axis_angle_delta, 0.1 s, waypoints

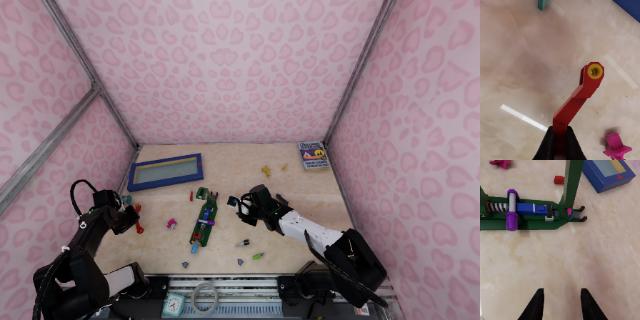R 267 -67 106, 42 59 -69, 91 -32 27, 37. L 239 383 71, 38 0 -92, 59 -77 24, 12. Camera -114 -80 884, 64 1 -77, 0 -100 -2

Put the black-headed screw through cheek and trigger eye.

right position: -3.9 -2.0 -1.5; rotation: -0.89 -0.03 0.46 12.7; gripper: 3.2
left position: -0.3 -3.7 1.2; rotation: -0.85 0.18 -0.49 12.0; gripper: 0.0
